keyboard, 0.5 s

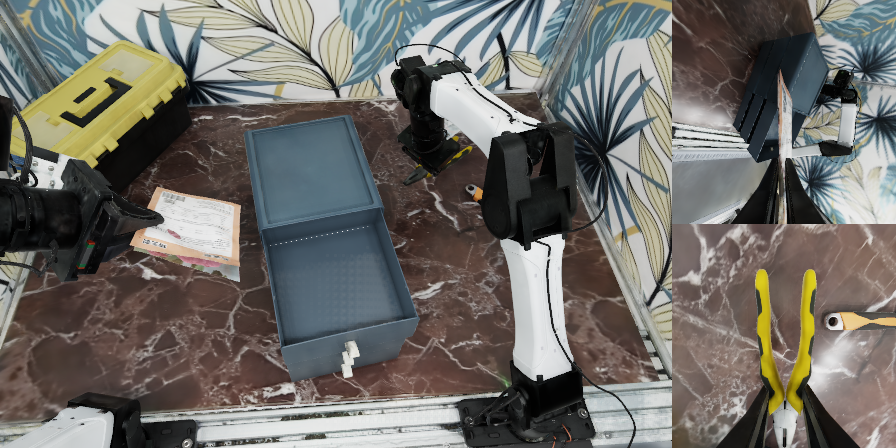R 187 704 605, 20 97 16, 65 -1 -76, 34. L -206 421 280, 53 72 45, 50 -69 52, 6. Camera 777, 0 83 55, 100 0 0

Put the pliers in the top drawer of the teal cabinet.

R> a1 r4 s2 q1 x34 L> x6
